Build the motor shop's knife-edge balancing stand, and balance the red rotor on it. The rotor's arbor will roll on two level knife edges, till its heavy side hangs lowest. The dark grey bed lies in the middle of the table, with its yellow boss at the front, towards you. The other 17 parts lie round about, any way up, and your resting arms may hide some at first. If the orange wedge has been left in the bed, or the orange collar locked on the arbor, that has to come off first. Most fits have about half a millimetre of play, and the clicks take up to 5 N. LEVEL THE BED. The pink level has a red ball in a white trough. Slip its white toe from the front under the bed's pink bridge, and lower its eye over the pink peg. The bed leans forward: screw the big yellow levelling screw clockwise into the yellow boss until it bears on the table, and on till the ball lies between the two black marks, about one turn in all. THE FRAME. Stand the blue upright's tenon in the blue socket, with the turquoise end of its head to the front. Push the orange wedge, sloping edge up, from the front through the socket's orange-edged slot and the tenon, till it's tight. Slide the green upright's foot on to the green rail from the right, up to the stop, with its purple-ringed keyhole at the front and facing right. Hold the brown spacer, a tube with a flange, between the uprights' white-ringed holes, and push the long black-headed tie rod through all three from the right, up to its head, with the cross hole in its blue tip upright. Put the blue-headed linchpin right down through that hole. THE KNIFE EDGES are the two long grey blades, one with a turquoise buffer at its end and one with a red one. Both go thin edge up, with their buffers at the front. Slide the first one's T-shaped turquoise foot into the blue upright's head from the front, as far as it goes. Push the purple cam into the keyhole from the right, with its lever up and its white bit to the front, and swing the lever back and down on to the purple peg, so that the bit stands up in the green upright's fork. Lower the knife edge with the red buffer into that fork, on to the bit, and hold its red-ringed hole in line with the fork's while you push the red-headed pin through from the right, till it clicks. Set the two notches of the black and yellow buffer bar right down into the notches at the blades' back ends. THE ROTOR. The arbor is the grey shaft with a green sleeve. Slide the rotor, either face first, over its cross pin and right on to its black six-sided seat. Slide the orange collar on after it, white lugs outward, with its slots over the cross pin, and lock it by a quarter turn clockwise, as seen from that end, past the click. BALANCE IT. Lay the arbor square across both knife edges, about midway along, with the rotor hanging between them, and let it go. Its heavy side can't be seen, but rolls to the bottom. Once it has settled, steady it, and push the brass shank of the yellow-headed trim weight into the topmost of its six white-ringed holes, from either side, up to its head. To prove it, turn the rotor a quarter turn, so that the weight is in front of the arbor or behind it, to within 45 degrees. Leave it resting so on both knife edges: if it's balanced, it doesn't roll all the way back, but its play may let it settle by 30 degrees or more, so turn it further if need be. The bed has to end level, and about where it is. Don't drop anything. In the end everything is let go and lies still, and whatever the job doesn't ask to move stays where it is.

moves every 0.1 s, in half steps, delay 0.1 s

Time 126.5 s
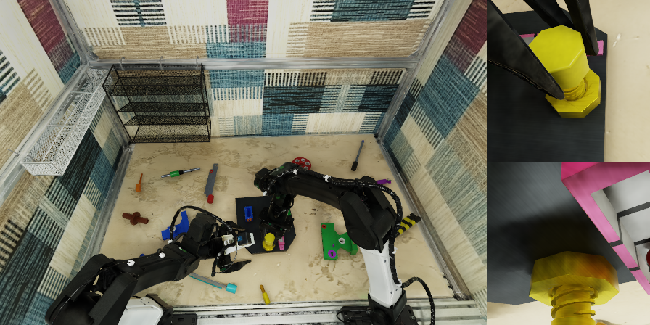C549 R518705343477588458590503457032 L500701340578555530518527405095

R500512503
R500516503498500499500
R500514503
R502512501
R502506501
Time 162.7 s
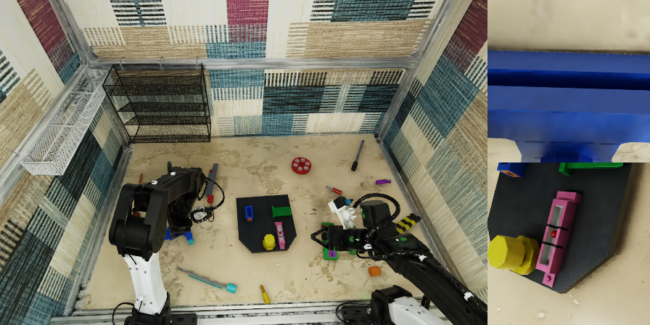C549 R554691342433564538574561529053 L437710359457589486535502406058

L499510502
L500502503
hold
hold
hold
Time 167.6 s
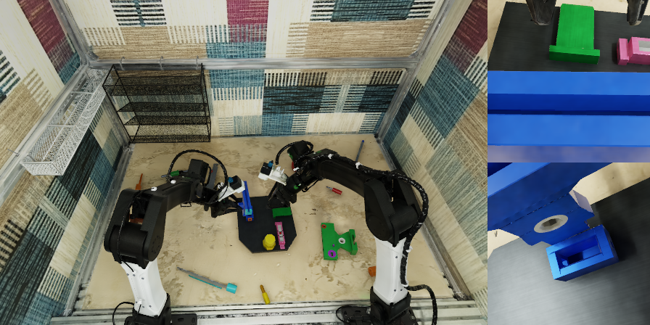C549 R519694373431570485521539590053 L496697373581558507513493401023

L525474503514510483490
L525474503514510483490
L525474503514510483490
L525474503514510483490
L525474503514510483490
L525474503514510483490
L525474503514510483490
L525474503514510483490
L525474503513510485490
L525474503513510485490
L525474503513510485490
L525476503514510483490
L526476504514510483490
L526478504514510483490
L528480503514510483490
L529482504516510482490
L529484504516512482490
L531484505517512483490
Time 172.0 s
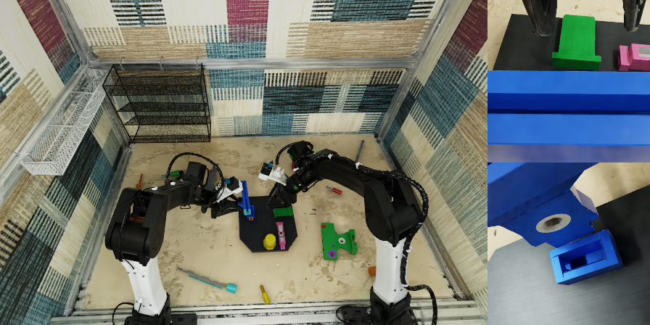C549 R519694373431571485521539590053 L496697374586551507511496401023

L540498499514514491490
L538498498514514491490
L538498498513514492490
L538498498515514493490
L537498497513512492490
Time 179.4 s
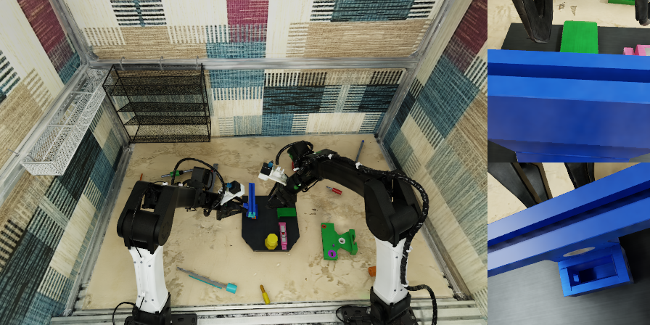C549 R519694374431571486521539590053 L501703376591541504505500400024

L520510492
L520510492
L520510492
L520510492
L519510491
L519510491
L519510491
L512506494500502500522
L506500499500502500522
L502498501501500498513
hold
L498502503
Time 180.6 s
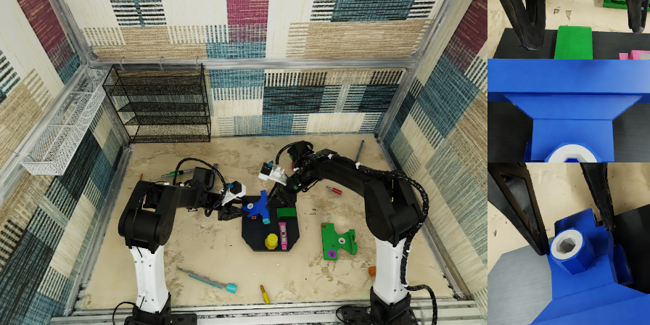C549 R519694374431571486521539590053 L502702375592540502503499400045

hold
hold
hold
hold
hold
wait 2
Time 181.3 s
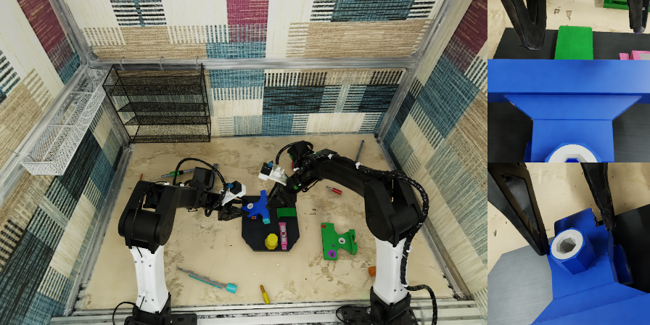C549 R519694374431571486521539590053 L502703375592540503503499400046

hold
hold
hold
hold
R510500500 L500500500502500511488
R519500501 L503500500502500518488
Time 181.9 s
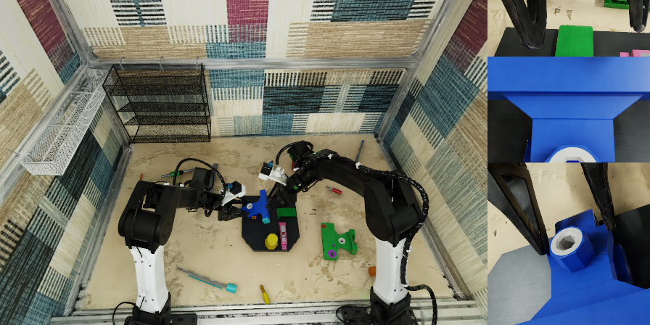C549 R519694374431571486521539590053 L502703375592540503504499400043

R538502498 L506498499501500533493
R558500498 L509492501504502542500
R577498496 L510490500505504548500
R582494492 L510490497504504550500
R583494488500494503500 L510490497502504548500
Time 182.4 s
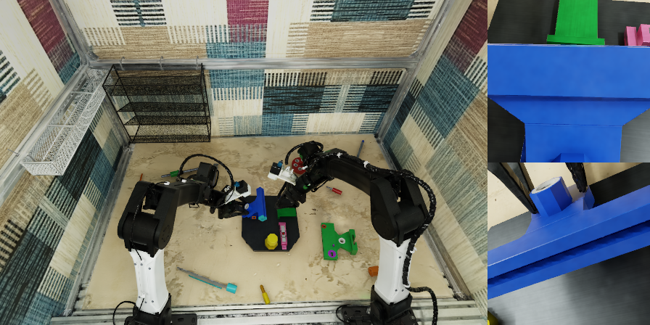C549 R528695375431572487524539589053 L502704375582557502505497400034

R579496483499492502500 L511490495502504548500
R577496482498492503500 L511490495503504547500
R574496479496492505500 L511488495503504547500
R549494476496492505500 L509490494504504532500
R542494476496492505500 L509490494501502530500
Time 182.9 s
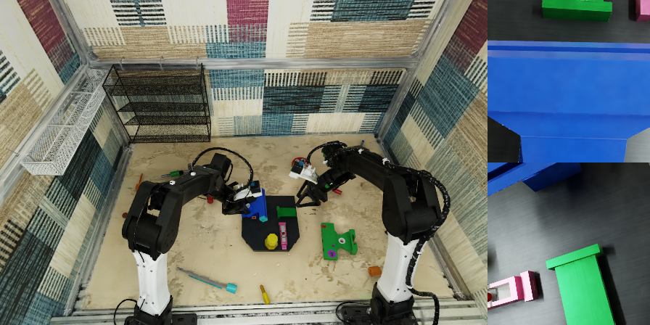C549 R545695376432573489525537590053 L503703375561579502504500400034

R536492477495492506500 L506494495498502530500
R532492479495492506500 L505496494496500529500
R534494483495496506500 L500502493494498533500
R528494485495496506500 L494502491492496531500
R521494485495496506500 L496502492492496531500
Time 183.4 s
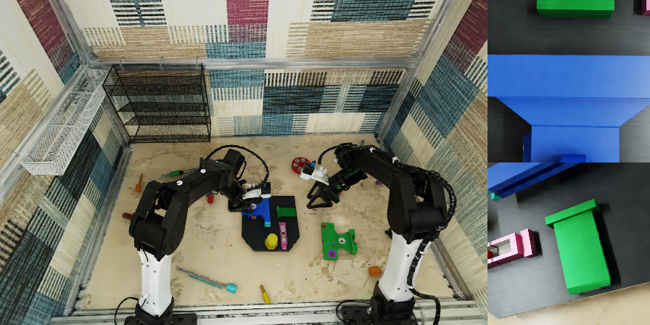C549 R553695374432573488523537590053 L505702375546589504501503400034

R518494486494496505500 L496502492491496536500
R515494486494496505500 L497502490491496540500
R511494488494496505500 L497502490492496546500
R506494492495496504500 L497502488492496549500
R500494493495498504500 L492502484492494549500
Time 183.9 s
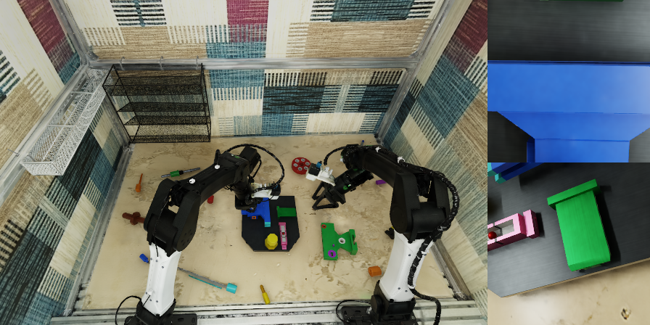C549 R557695373432572487522537590053 L507702376525597503500503400034

R499496494495498504500 L489502485491494550500
R499496494495498504500 L486500482491494550500
R499496494495498504500 L486498482491494550500
R498498496495500504500 L484498481492492546500
L482496480491492540500
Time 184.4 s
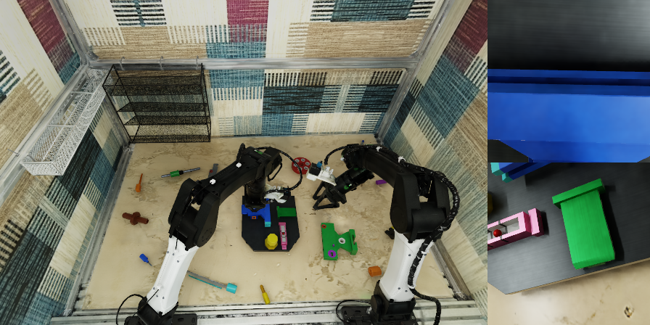C549 R557694373432572486521537590053 L508703376496600504499504400034

R498502499 L481498479492494529500
R498504499 L480498480492494519500
R497504500 L481498482492494511500
R497506500 L487498483490496507500
R498504499 L490498483491496506500
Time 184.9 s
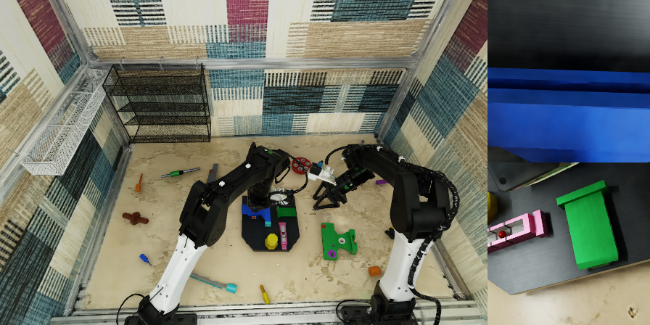C549 R557693372431571485521539590053 L508703376484599504501504400034

R500502500 L492498484491496506500
L492498484492496504500
L494498488493498503500
L496498492
hold
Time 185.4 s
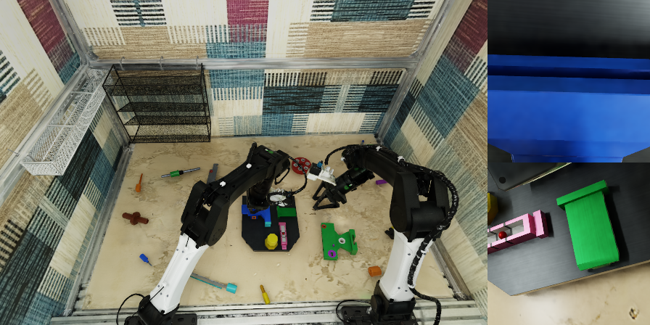C549 R557694372431571485521539590053 L506703374481598500502500400034

L504498501
L505498504
L503498502
L503500502
hold
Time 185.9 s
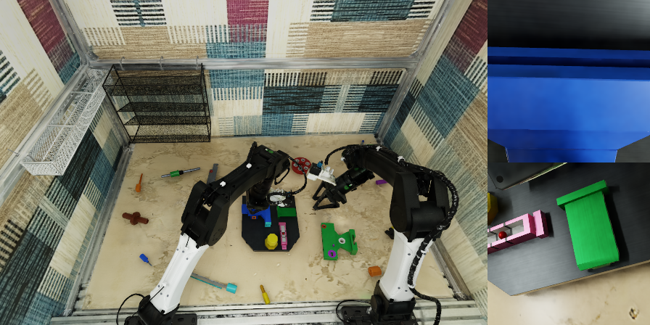C549 R557694372431571485521539590053 L506703374480598499502500400034

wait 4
L503500502501500498475
L502500501501500498475
L500500500500500500487
L500500500500500500487
L498500499500500500487
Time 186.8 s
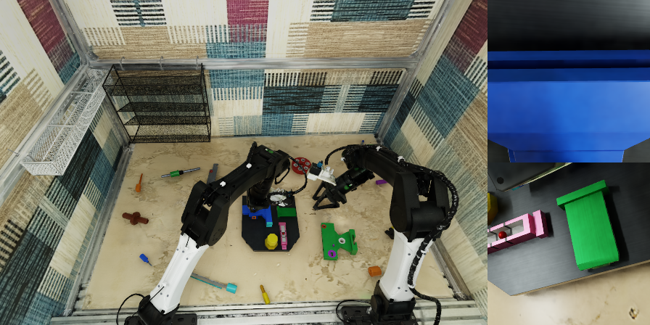C549 R557694372431571485521539590053 L506703374482598500502500400023

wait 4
L501496498500500497490
L503494500499502494490
L508488499499502487490
L517484497498502482490
L522476496499502474490
L523466499498500472490
L525458503499498467490
L527450507501496464490
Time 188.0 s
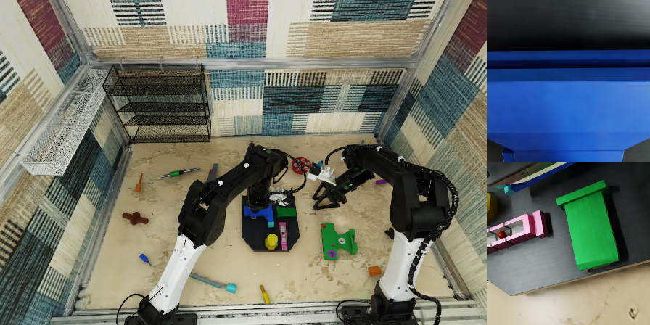C549 R557694372431571485521539590053 L508703374489599497503498400023

L528442513504494461490
L528436515506494460490
L532432523509492457490
L536432526507490456490
L541432532510490453490
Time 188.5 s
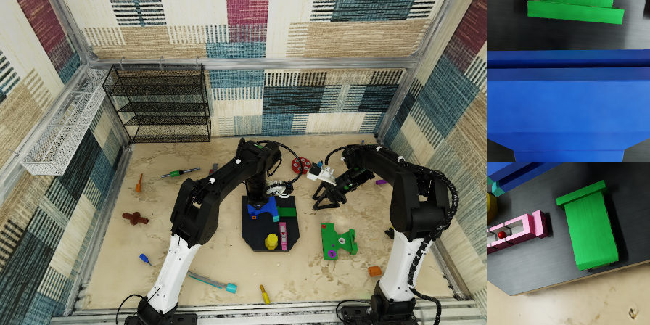C549 R557694372431571485521539590053 L511699375507600495507495400023

L544430539511490451490
L547430541513490451490
L546428543515490449490
L546430543516490447490
L544430544516492447490
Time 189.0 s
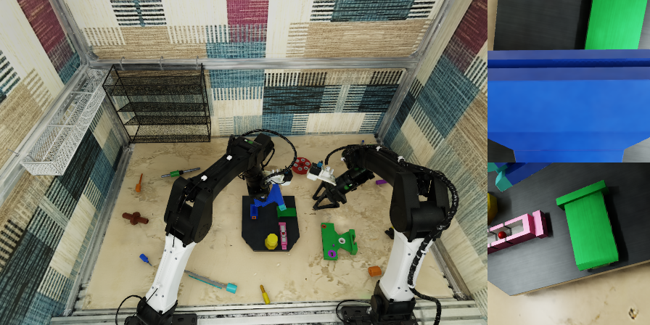C549 R557694372431571485521539590053 L516695381529596498513494401023

L543432543517494446490
L543432543517494446490
L538432540517496446490
L536428539520498445490
L535422537521500444490
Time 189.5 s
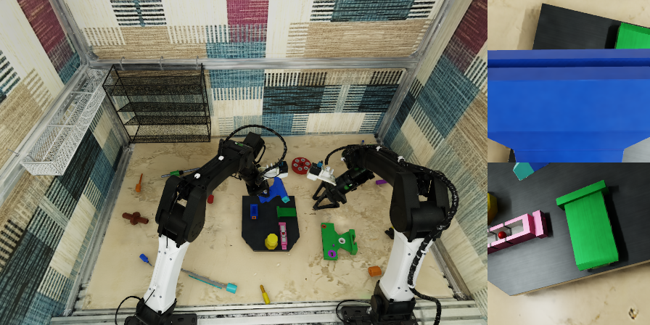C549 R557694372431571485521539590053 L519695385549587501518491402023

L531418535521500444490
R499502502 L530412534524502443490
R499502504503500500500 L527410532524504443490
R499506512507500497500 L523406526524506443490
R497508515508502496500 L520404524527508443490
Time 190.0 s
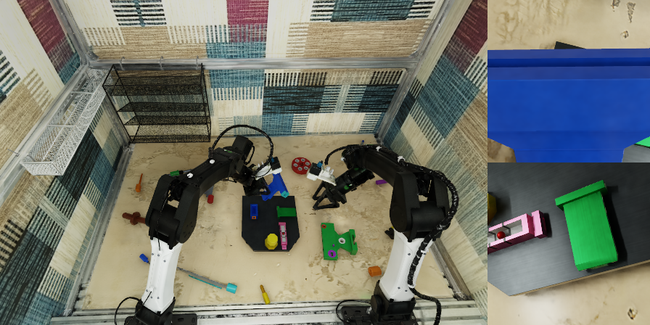C549 R557694373431571485521539590053 L520694388567574504519488403023

R492512521512502494500 L514402518527508443490
R488514526517502490500 L511398515528510444490
R482514529523502489500 L507396510530512445490
R471514526528500485500 L505394506533514445490
R460508528533498485500 L498396499533516447490
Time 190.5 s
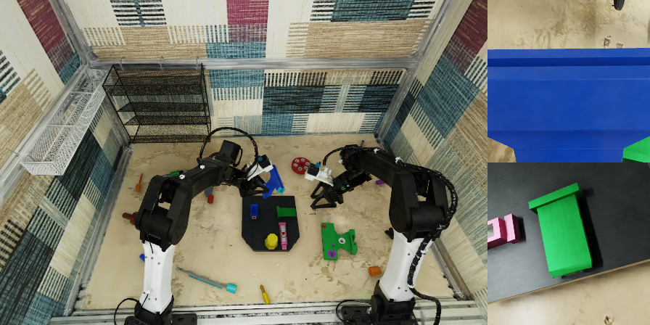C549 R556698376432573491523533591053 L518692388582556507517487402023

R457496533541500485500 L495398496535516449490
R451484537545500488500 L492406494535518451490
R448480534546502491500 L490416490537518452490
R445476532546504494500 L486428485537520455490
R442472532545504496500 L484434481538520458490
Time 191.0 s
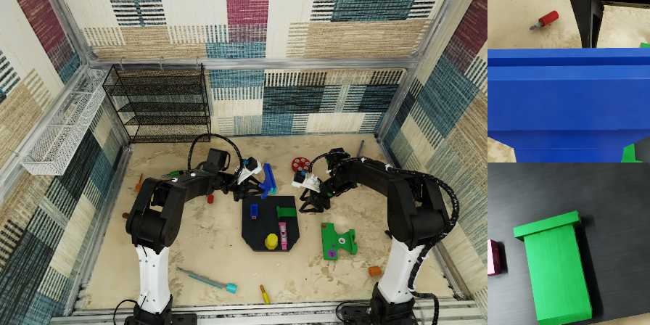C549 R547702376437577499522519596053 L515689385593537506511490401023

R440466528546504498500 L484442478537520462490
R440460528546506501500 L482450477535520466490
R441456524545506503500 L482460474532518469490
R444452523545508506500 L480468473530518472490
R446450520543506509500 L480480473522514476490
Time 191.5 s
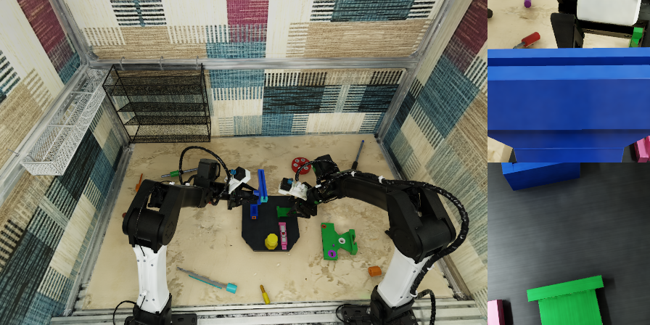C549 R536703373438577511521503598053 L510691380597523503504496400023

R448450514539506511500 L480490476516512482490
R453446518536506511500 L487492481513510485490
R456444520536506511500 L491492489514510488490
R461444516532504511500 L495492494513508489490
R466448510529504511500 L495494496511506491490
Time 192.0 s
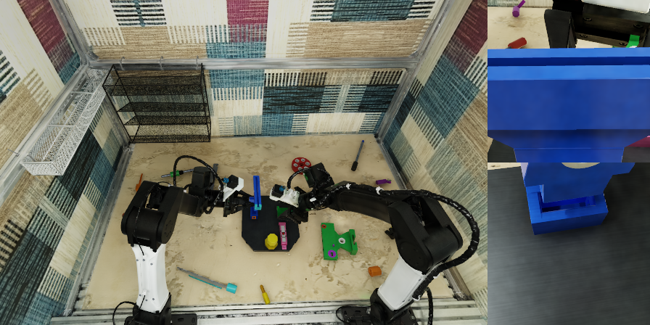C549 R528702370436574519521493598053 L507693376599517501501498400023

R470450511527504510500 L495494496510506493490
R473452513526504509500 L498492499510506493490
R477452518524504508500 L500490500510506493490
R480452518523504509500 L499490502510506493490
R483454517521504508500 L498490499510506493490
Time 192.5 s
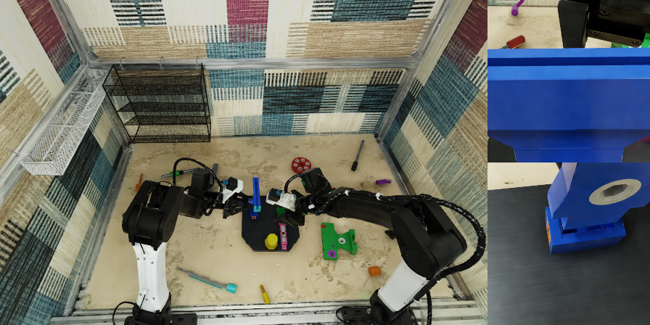C549 R525701368434572522520489597053 L506695375599517501501498400023

R484456518520502507500 L498490499507506493490
R483454520520502507500 L498490499507506493490
R485454521520502507500 L500490500507506493490
R485454521520502507500 L500490500509506494490
R485454521520502507500 L500488500510506493490
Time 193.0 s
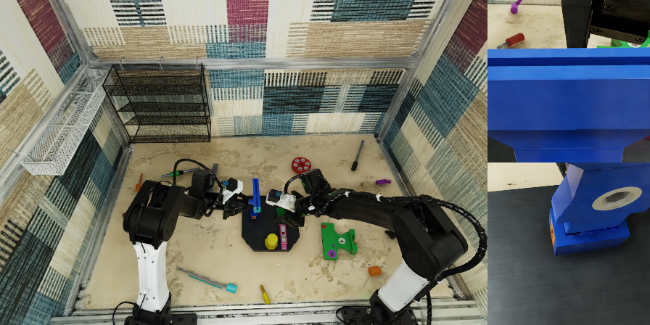C549 R525701367434572522520489597053 L506696375599517501501497400023

R486458519518502506500 L499486502510506493490
R490470517514502505500 L499486502510506493490
R495484514508502503500 L498486499509506494490
R499492509 L500486500507506493490
R498496506 L499488502506504495490
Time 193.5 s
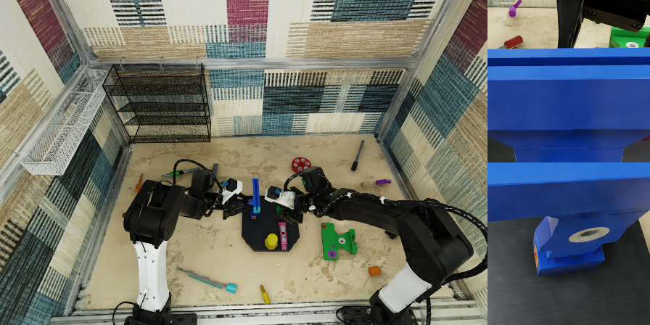C549 R523696369432568528521481596053 L506696375599515499500499400023

R498496503 L500492503505502496490
R498496503 L500494503
L500498503
hold
hold
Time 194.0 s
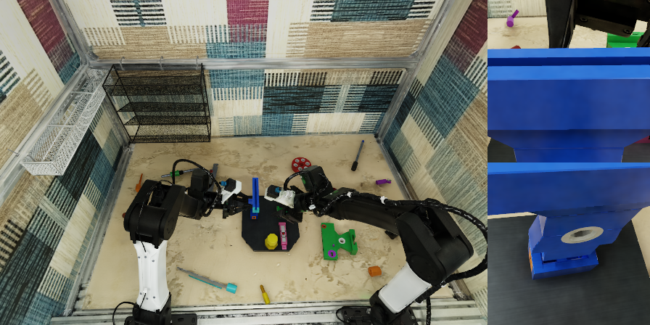C549 R523695370432568529522481596053 L506694375599513498498502400023

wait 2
L496502505
L494502508
L494508508
L494512508
L498514503
L499514502
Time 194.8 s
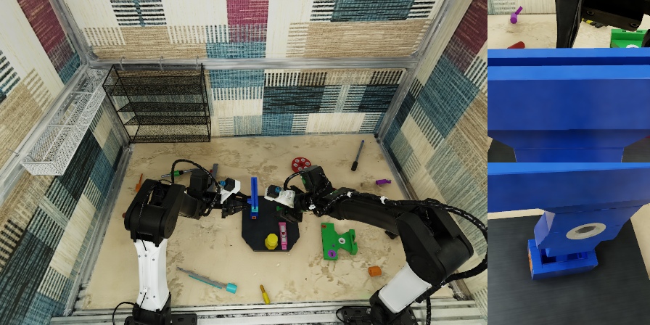C549 R523695370432568529522481596053 L505696376599513499499500400023

L500506500
hold
L502496501
L502496501
L502496501
L502496501
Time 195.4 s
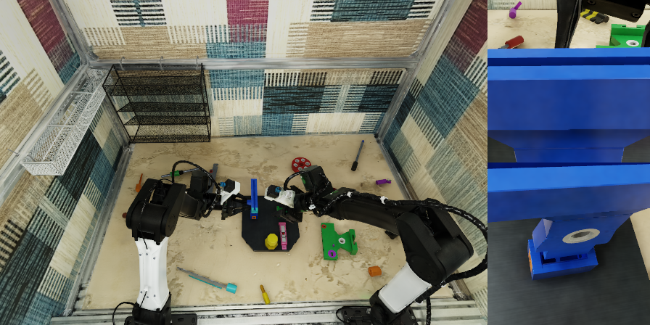C549 R523695370432568529522481596053 L505698376599514499499499400023

hold
hold
hold
hold
hold
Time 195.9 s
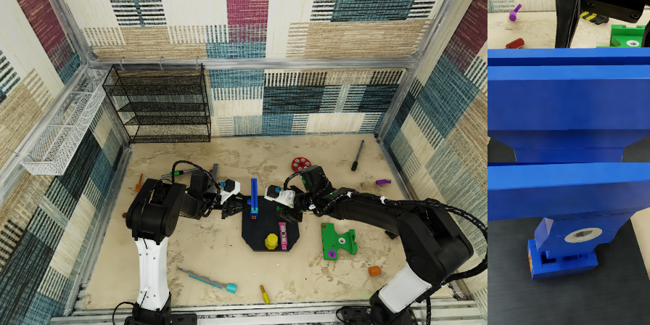C549 R523695370432568529522481596053 L505697376599513499499501400023

hold
hold
L501500498
L502500497
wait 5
L501502498
L500506497
L500512497497500500490
L500516497
L500520497
L500518497
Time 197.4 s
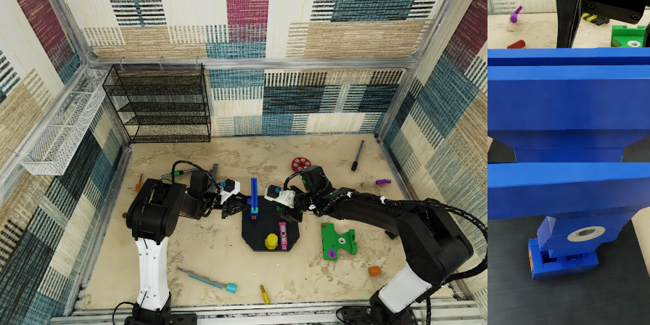C549 R523695370432568529522481596053 L505697376599513499499502400023

L500514497
L500514497
L500514497
L500514497
L500514497
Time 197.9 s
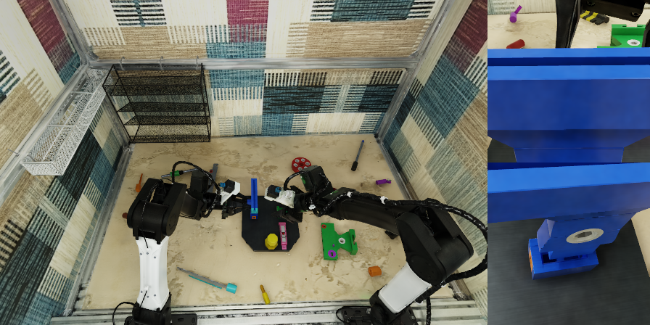C549 R523695370432568529522481596053 L505698376599513499498503400023

L500512497
L500512497493498503490
L498512499493498503490
L498512499493498503490
L498512499493498503490
L500512497493498503490
L500512497494498501490
L498512499494498501490
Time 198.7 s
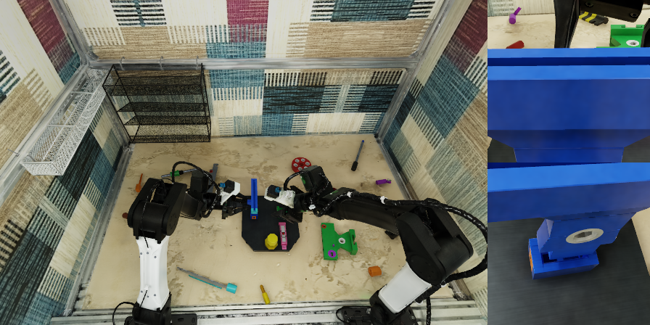C549 R523695370432568529522481596053 L505698376599512498498503400023

L498510499
L498510499495498504490
L498510499495498504490
L498510499
L498510499495498504490
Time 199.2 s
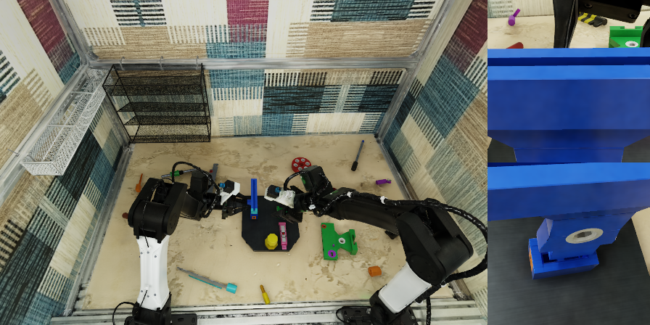C549 R523695370432568529522481596053 L505698376599511498497504400023

L500504497495498504490
L500498497492498504490
L500490497492498504490
L500484497494498505490
L500484497495498504490
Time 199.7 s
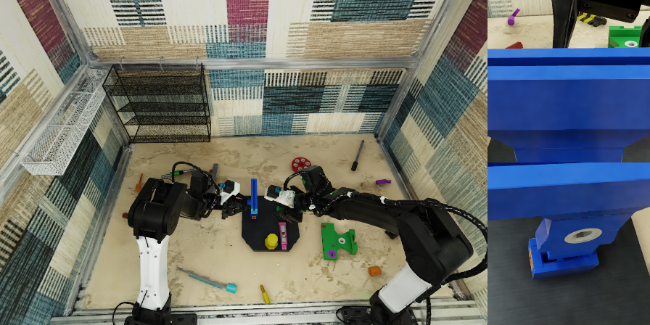C549 R523695370432568529522481596053 L505698376599512498498501400023

L500478500
L501468498507502497490
L501466498508504496490
L501466498508504496490
L501466498508504496490
L501466498508504496490
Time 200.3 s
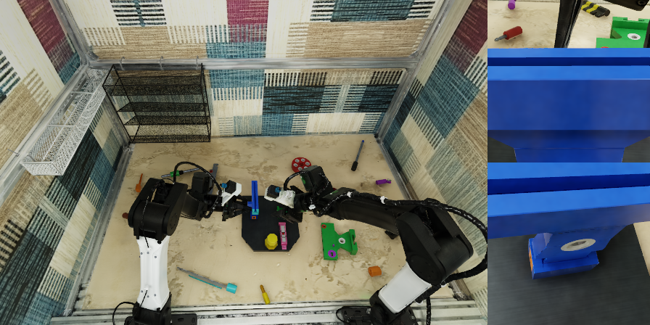C549 R523695370432568529522481596053 L505700376599515499500496400023

L501468498508504496490
L502468497509504494490
L502470497509504494490
L501470498510506493490
L503470500510506493490
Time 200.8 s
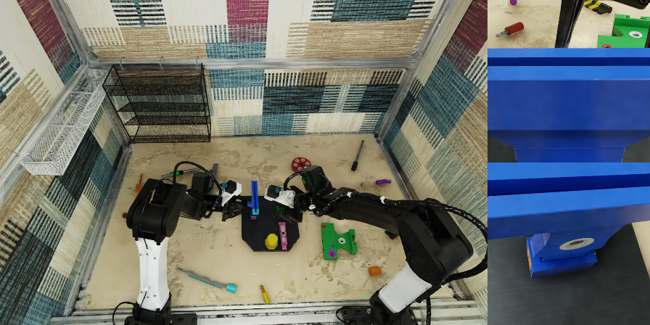C549 R523695370432568529522481596053 L505700375599517500501495400023

L503472500510506493490
L503472500510506493490
L503472500510506493490
L503474500510506493490
L503474500512506494490
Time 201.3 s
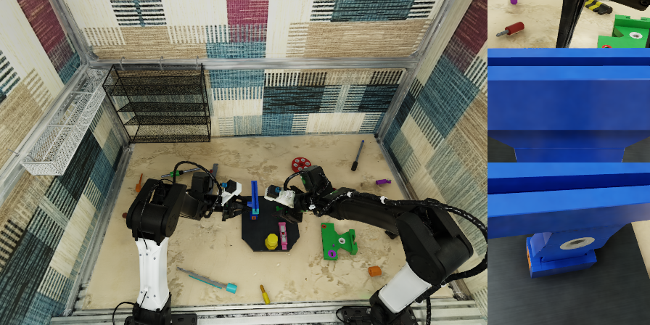C549 R523695370432568529521481596053 L505700375599517500501494400023

L503476500512506494490
L501504506
L499544514491490509490
L500556517486486512490
L500554517486486512490
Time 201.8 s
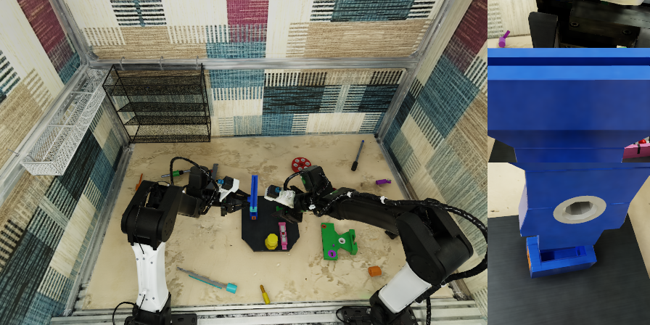C549 R523695370432568529521481596053 L506690373599509493493505400023

L499544519489488512490
L498530516493488510490
L499516512497492508490
L500508507499494504490
L499504504
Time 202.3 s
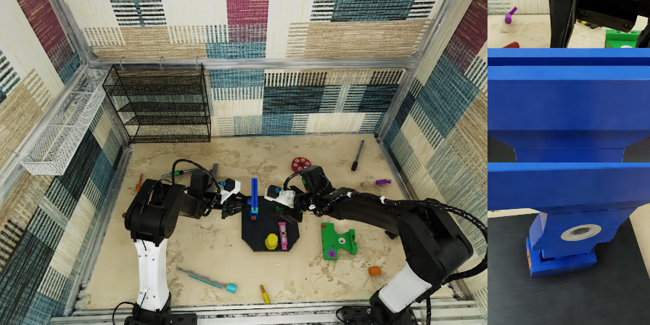C549 R523695370432568529521481596053 L505696375599513498498499400023

hold
hold
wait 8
L500500497
L500502497
L498504496
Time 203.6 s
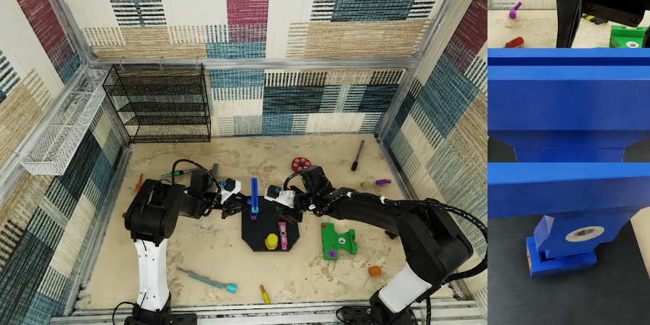C549 R523695370432568529521481596053 L505696376599514499499499400023

L498506496
L498508496501502498490
L499508494
L499506494
L500504493
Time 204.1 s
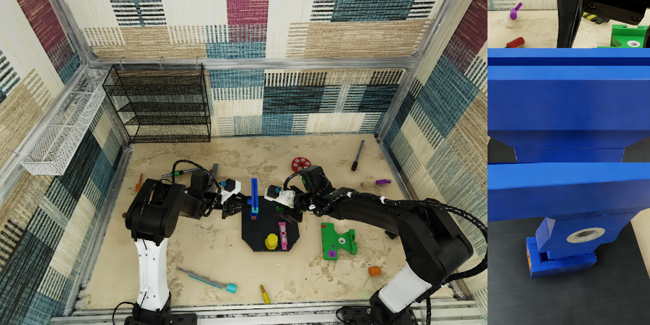C549 R523695370432568529521481596053 L505697376599514499499500400023

L500504493
L500504493
L497504493
L497504493
L499502494
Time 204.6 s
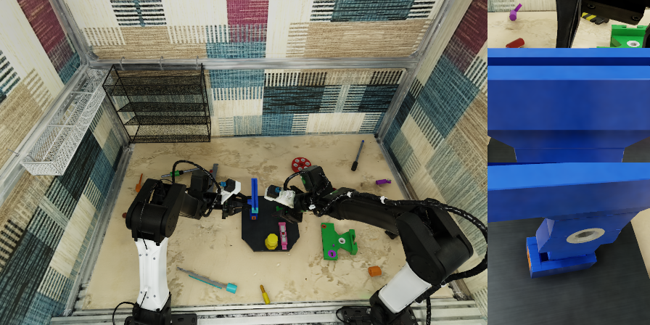C549 R523695370432568529521481596053 L505697376599514499499501400023

L499504494
L498504496
hold
hold
hold
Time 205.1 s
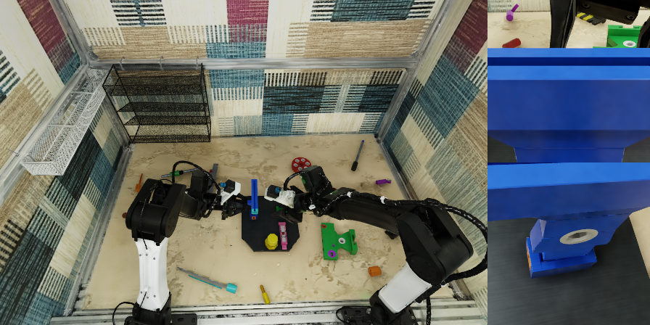C549 R523695370432568529521481596053 L505697375599513498498501400023

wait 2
L499500502
L499506502
L499510502497498500490
L499512502
L498510503
L498510503
L499510504
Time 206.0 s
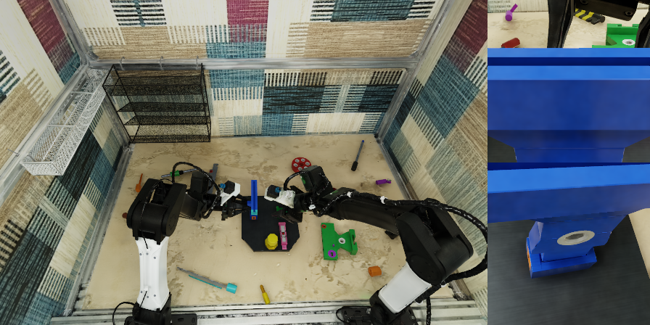C549 R523695370432568529521481596053 L505698375599513498497501400023

L500508503
L500504503
L500504503
L500506503
L500504503
L500504503
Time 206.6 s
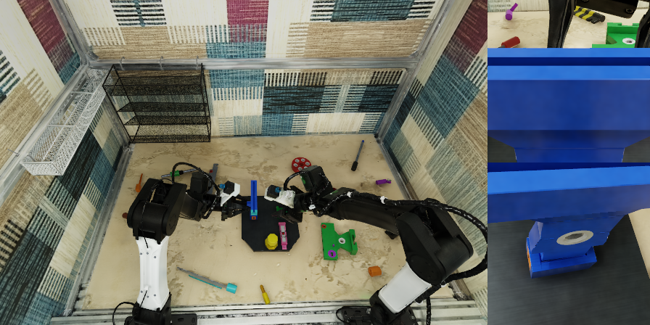C549 R523695370432568529521481596053 L505699375599513498498501400023

L500506503
L500504503
L500504503
L500504503
L500504503
L500508503499498502508
